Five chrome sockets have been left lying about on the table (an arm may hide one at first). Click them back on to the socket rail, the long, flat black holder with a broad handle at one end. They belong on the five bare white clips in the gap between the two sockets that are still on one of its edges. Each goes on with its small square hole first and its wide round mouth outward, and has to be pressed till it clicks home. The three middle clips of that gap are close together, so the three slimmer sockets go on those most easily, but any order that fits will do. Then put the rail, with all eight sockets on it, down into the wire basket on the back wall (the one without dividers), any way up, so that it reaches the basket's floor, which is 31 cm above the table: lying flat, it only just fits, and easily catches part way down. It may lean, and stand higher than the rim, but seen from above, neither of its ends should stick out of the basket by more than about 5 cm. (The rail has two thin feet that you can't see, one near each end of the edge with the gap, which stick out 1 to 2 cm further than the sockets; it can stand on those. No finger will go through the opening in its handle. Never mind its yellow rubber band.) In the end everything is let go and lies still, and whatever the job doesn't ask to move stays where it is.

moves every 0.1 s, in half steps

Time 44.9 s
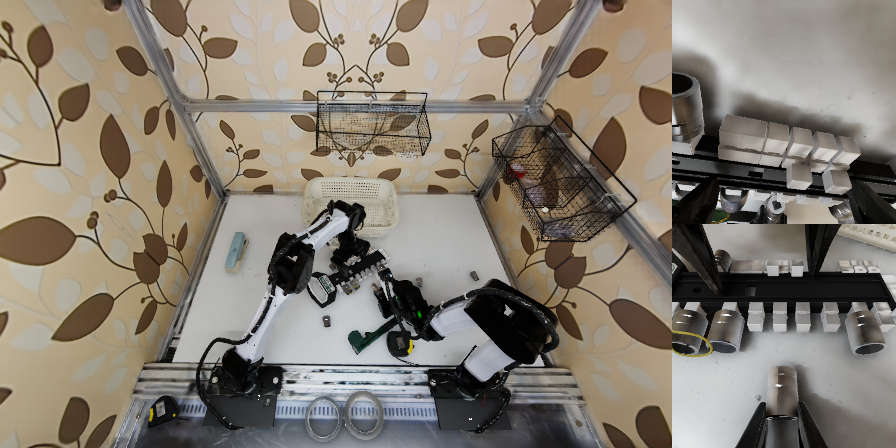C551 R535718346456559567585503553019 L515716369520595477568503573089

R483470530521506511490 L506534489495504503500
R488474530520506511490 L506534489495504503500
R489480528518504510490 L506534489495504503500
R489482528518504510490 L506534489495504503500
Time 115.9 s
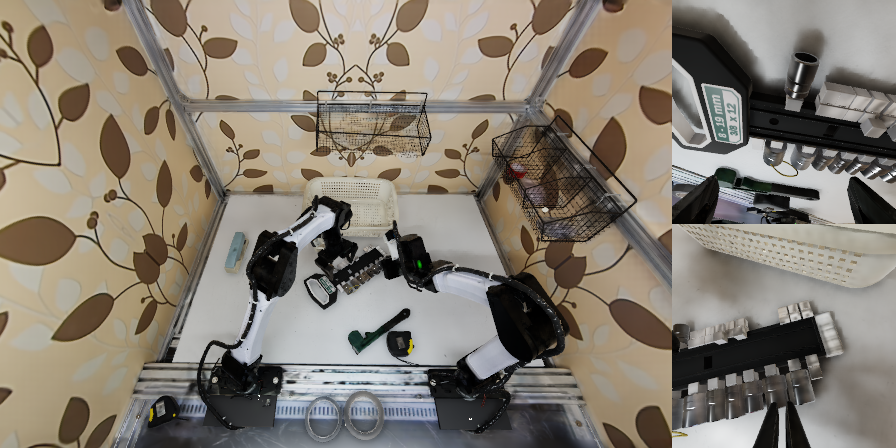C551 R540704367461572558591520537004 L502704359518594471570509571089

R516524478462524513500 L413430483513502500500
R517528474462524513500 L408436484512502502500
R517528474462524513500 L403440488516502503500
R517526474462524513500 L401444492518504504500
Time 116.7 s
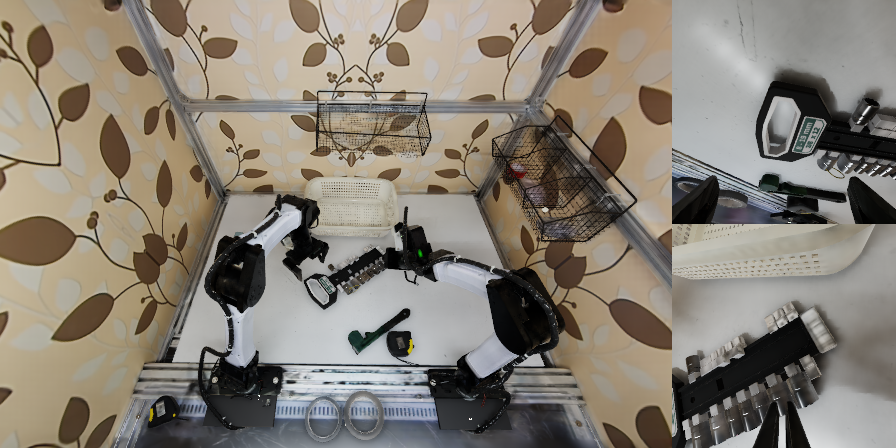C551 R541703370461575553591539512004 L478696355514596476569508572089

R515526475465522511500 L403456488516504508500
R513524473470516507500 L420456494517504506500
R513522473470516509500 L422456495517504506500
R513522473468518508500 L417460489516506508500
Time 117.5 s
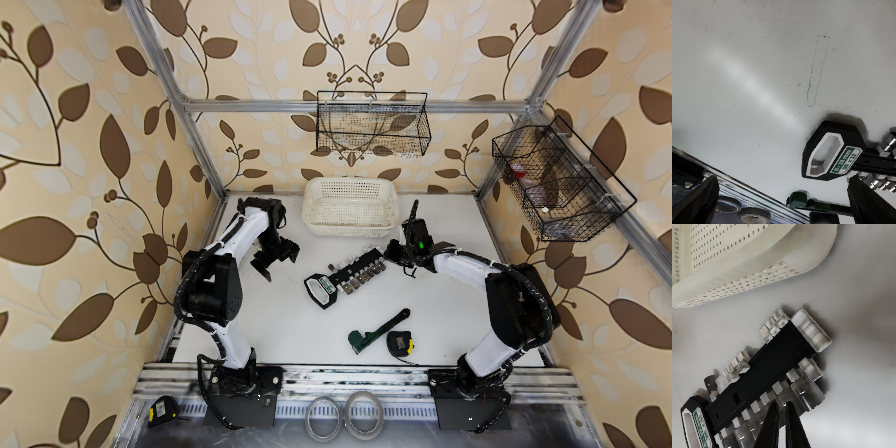C551 R542702373460577549585551488004 L455692352509598484569506572089

R515526475465520511500 L403462482515506511500
R513522475470516509500 L418464485514504509500
R513524475470516509500 L421462484513506511500
R513526475467518510500 L419464483513508511500
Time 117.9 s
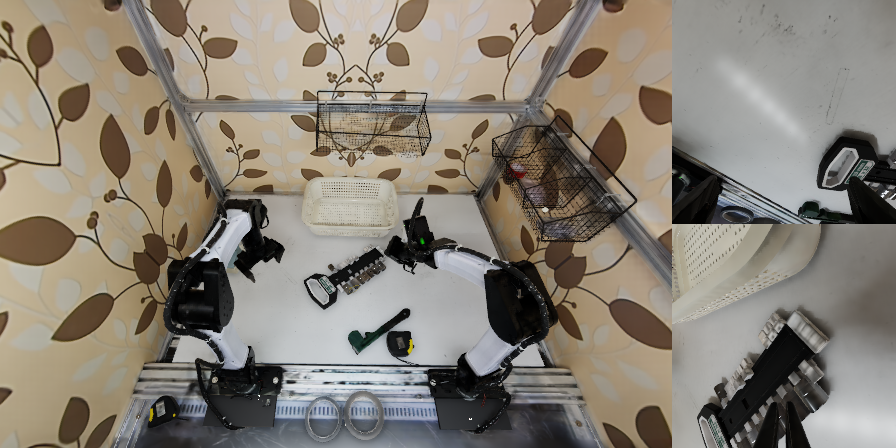C551 R543702374459578547580556477004 L443690352506599488569505572089

R515528480465520511500 L406464479513506511500
R514526477468516508500 L422464480513504511500
R516528478465520511500 L455468485512506508500
R517530480461526514500 L480472489508508507500
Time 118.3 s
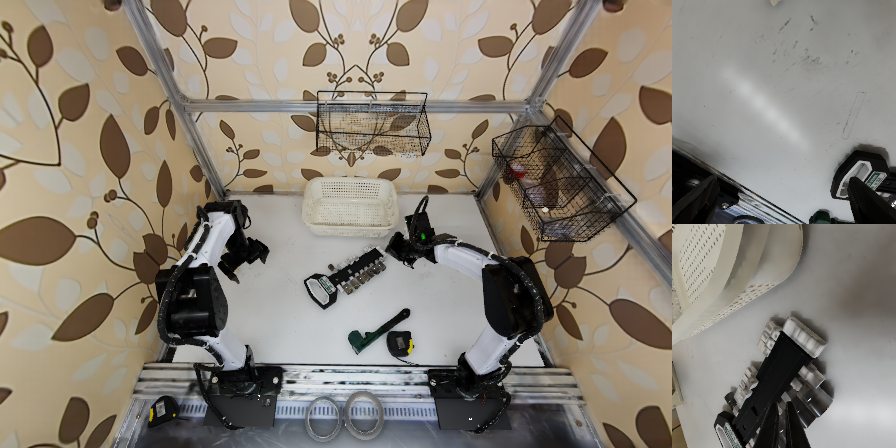C551 R544702376459579545574558467004 L433688350504599490568505573089

R520534490458532519500 L489476490507506504500
R523538493454534523500 L490476492507504504500
R523540493452534524500 L490476492507502504500
R522540492452534524500 L490476492507502504500
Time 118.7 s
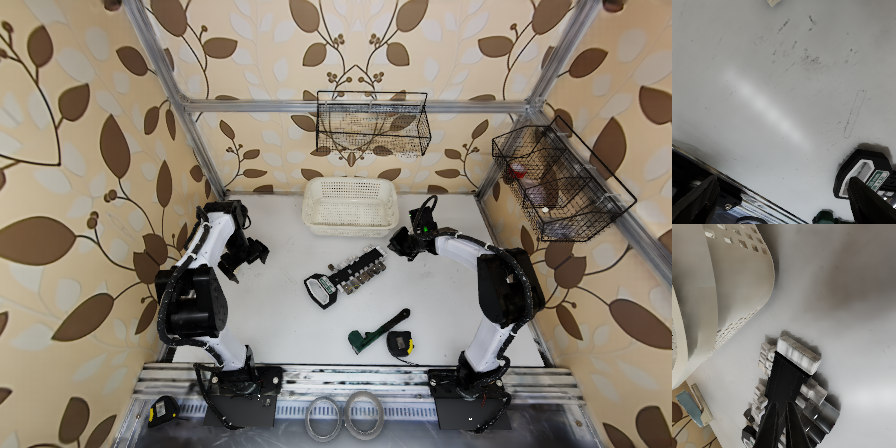C551 R547704382457580542558560445004 L433688350503600491570504571089

R520540492454534525500 L492478493507502504500
R516540491454532525500 L494484492
R512544489457528521500 L496494494
R508548488460524518500 L497500495
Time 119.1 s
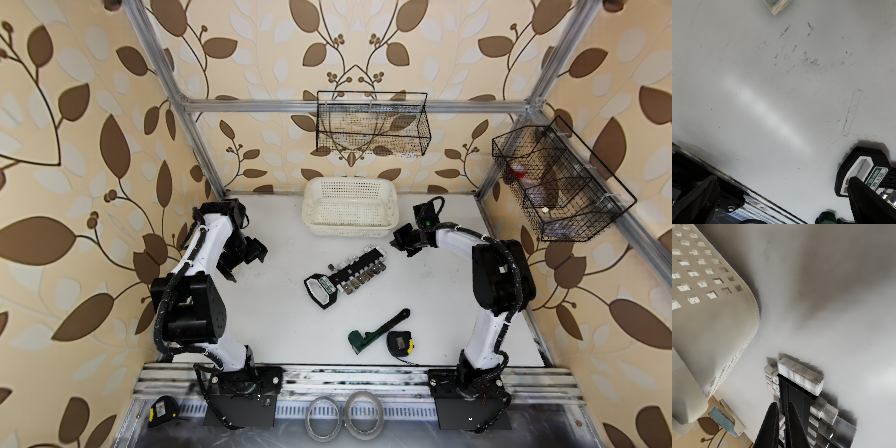C551 R550707388454580539540558429004 L432685349501600494571503571089

R500550481466516512500
R497548478472510508500
R496544480477506505500
R497530478482502502500
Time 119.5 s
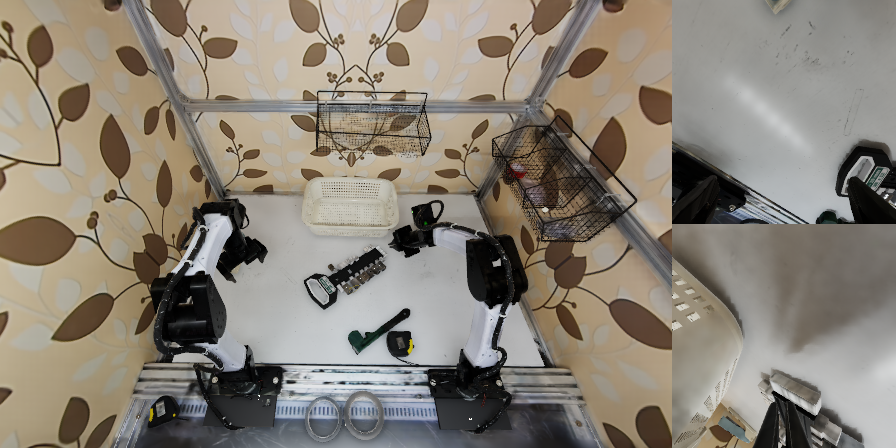C551 R550712389453581536534554423004 L432685349501600494571503571089

R496526480487500502500
R496526480487500502500
R498530482487500500500
R496536480487498500500
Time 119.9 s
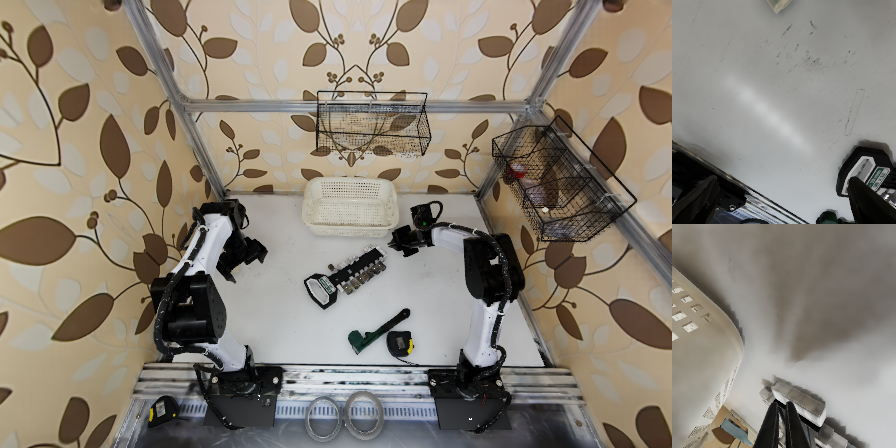C551 R549714390453580536532554422004 L432685349501600494571504571089

R496536480487498500500
R499530478487498500500
R500524475487498500500
R501518473487498500500
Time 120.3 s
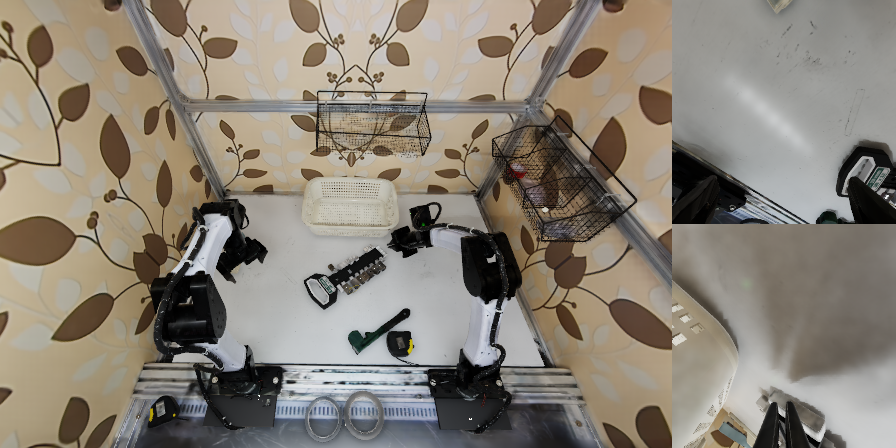C551 R549716391453580536532554422004 L432685349501600494571504571089

R501516473487498500500
R501516473487498500500
R501518471485498499500
R501518473485498499500
R500516475487498500500
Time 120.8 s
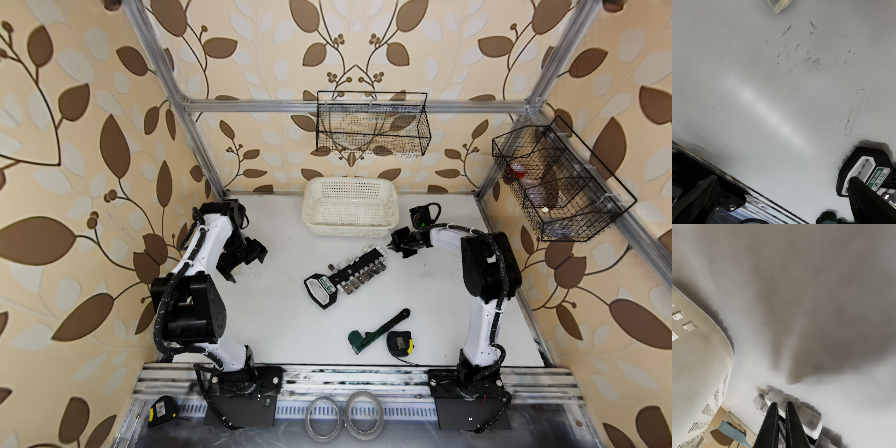C551 R549716390452581534532552421004 L432685349501600494571504571089

R501514479490500499500
R501510485
R501508490
R500506494
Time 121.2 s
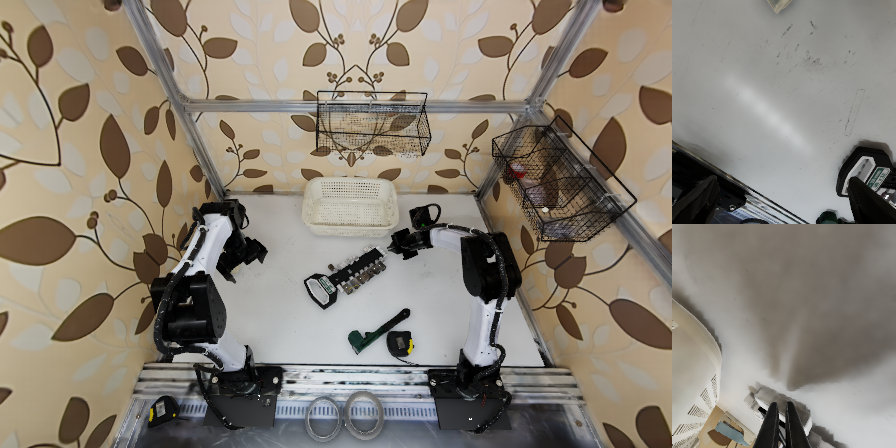C551 R549717388452582532533550420004 L432685349501600494571504571089

R501504496
R501504496
R501504498
R501504498
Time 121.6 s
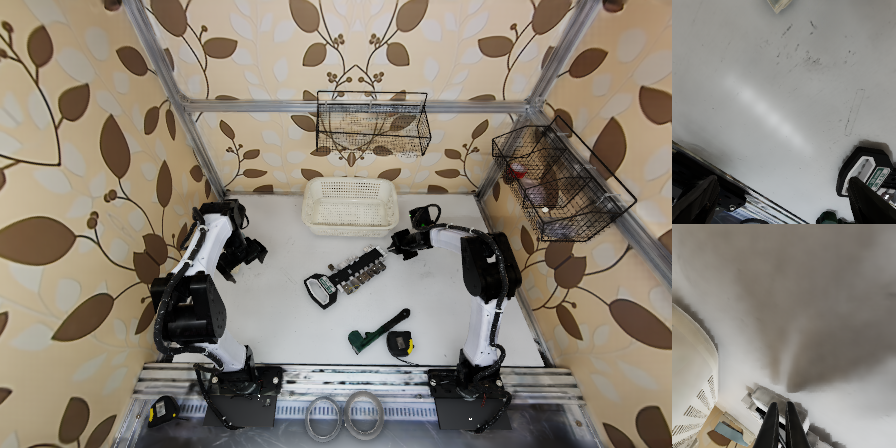C551 R549718388452582531532549419004 L432685349501600494571504571089

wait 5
R489500496
R480500491
R473498478494500498500
R475492473489500494500
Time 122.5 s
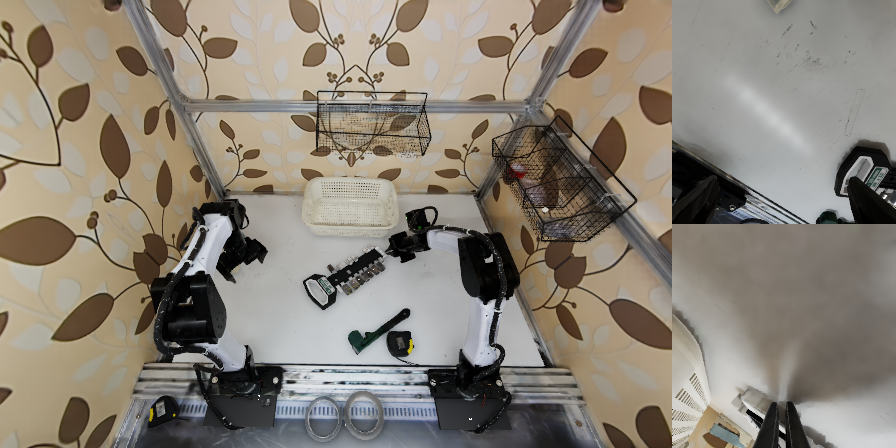C551 R546719386453584529533547418004 L432685349501600494571504571089

R477490461481500494500
R479488449473502491500
R481488439468502489500
R481488432464502488500
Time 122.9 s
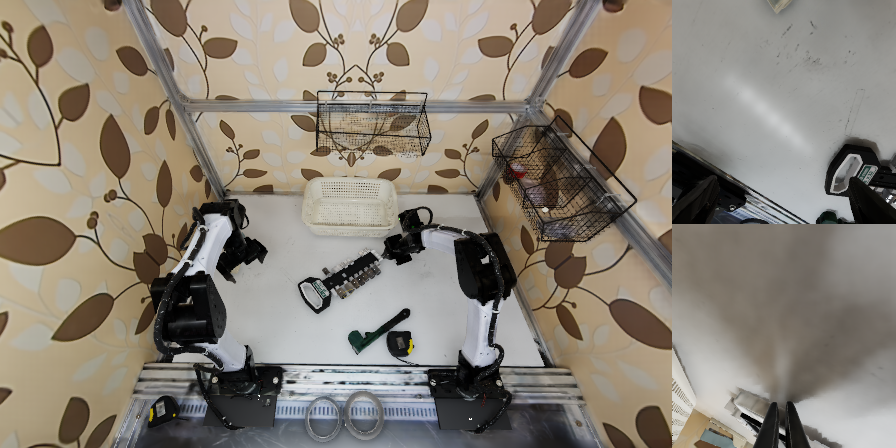C551 R543719380457588521535537414004 L432685349501600494571504571089

R482486428464500488500
R484486429462502487500
R485486432464502488500
R486486434464502488500
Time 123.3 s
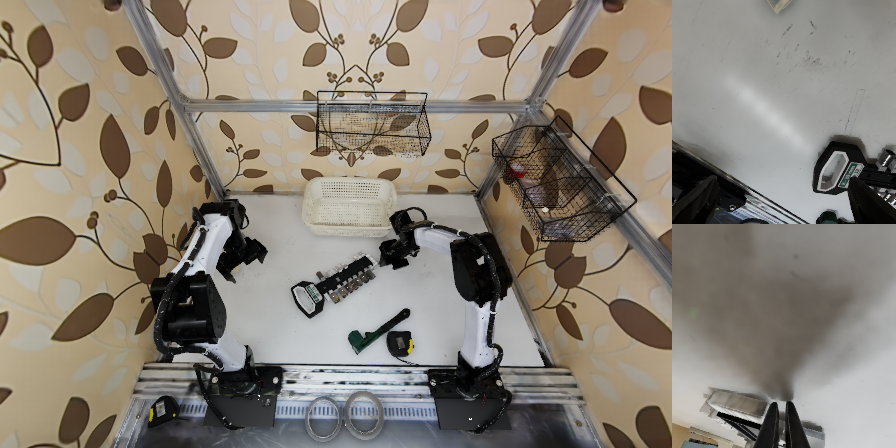C551 R539719371462592506537521409004 L432685349501600494571504571089

R496478454473502491500
R506472475481502494500
R504458489483502494500
R497446497481502494500
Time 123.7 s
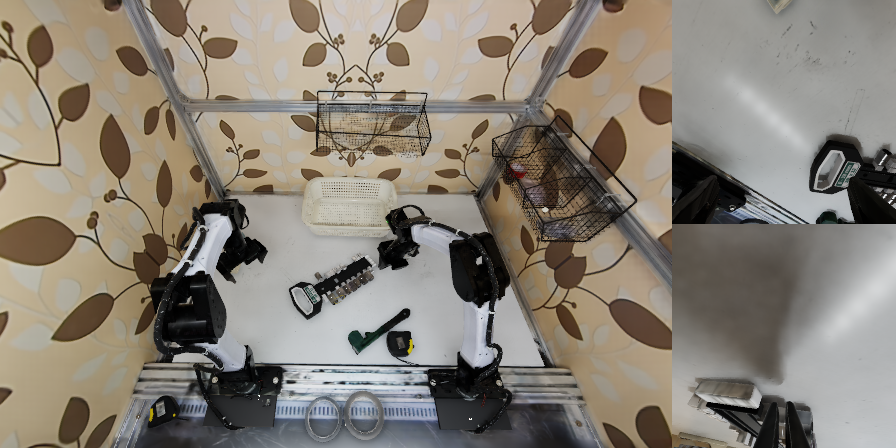C551 R539715368465594498537512408004 L432685349501600494571504571089

R487436502477502492500
R480434496472502489500
R489454484474500489500
R501476471477500492500
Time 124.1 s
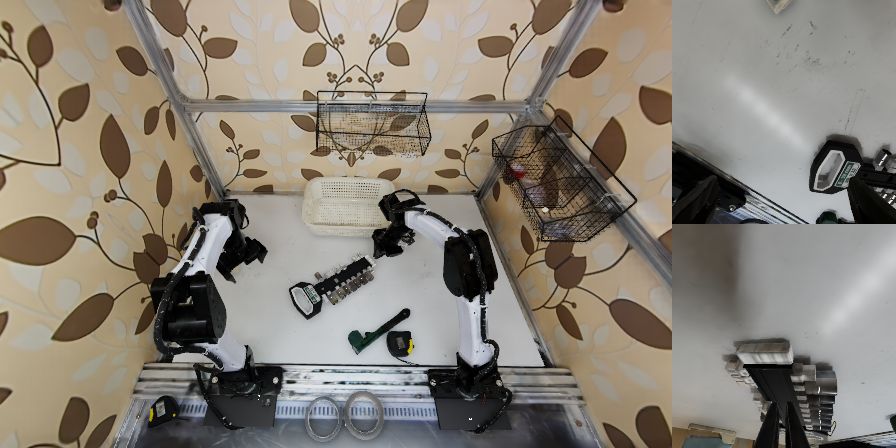C551 R534706372467594493538506408004 L432685349501600494571504571089

R513492467481502494500
R515496475487502496500
R511496487492502497500
R508496490494502498500
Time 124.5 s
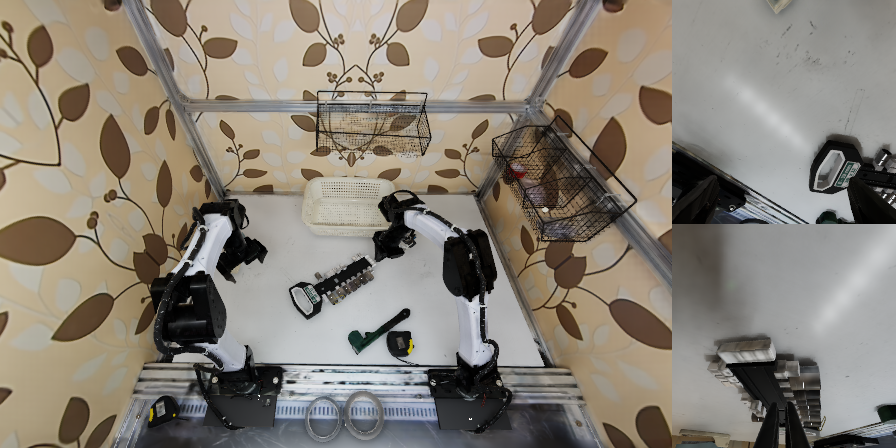C551 R535706369469594488538501407004 L432685349501600494571504571089

R506496494
R506496496
R503496499
R499496502
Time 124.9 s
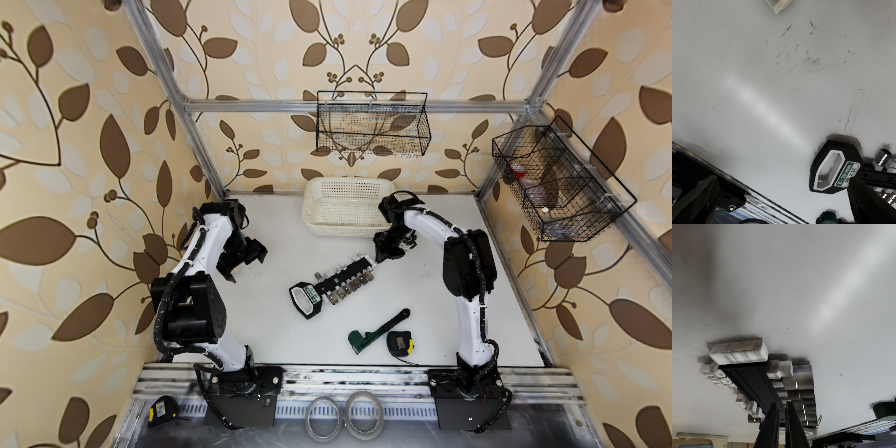C551 R535706368470594486538499407004 L432685349501600494571503571089

R499496502
R499496502
R499496502
R499496502
R499496502
R499496502
R499496502
R499496502
R519514500
R539532496
R542548493
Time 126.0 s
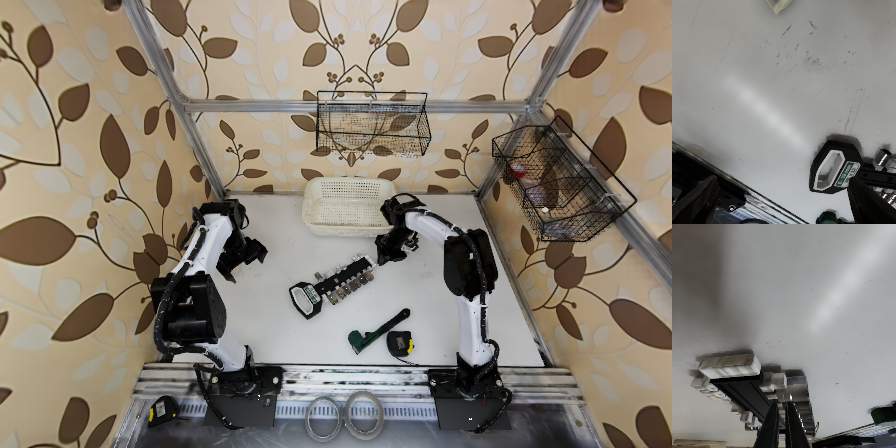C551 R539710367470594484536496407004 L432685349501600494571503571089

R536548499
R507532504509494503500
R491526503511492504500
R473514491509490503500
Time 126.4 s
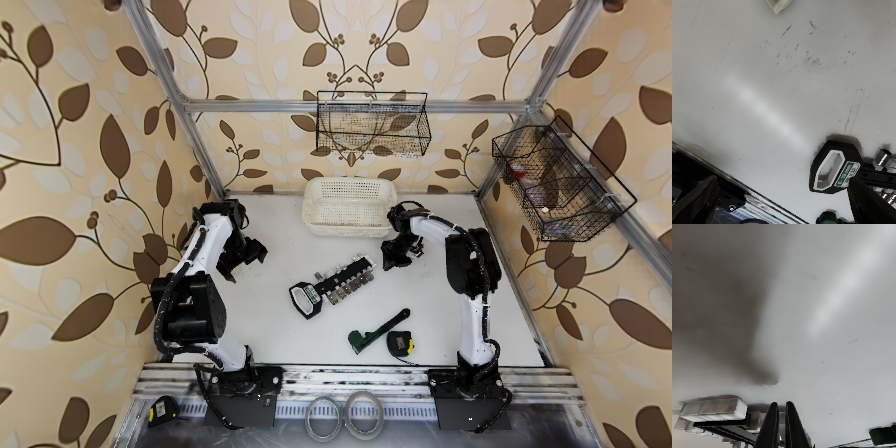C551 R542717366470594484535496407004 L432685349501600494571503571089

R462508475508488503500
R456498468508486503500
R455490466508488503500
R453486465505488504500
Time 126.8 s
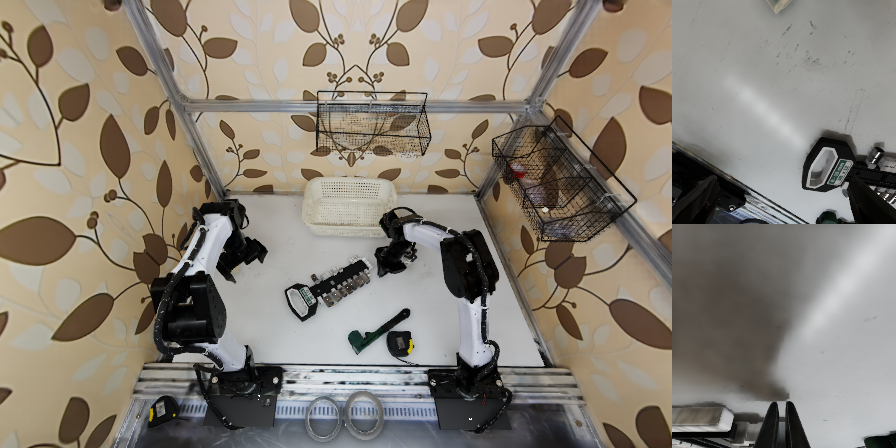C551 R537719361472595484541497409004 L432685349501600494571503571089

R453488465505490504500
R453490463505490504500
R454490461503490503500
R454488461503490505500
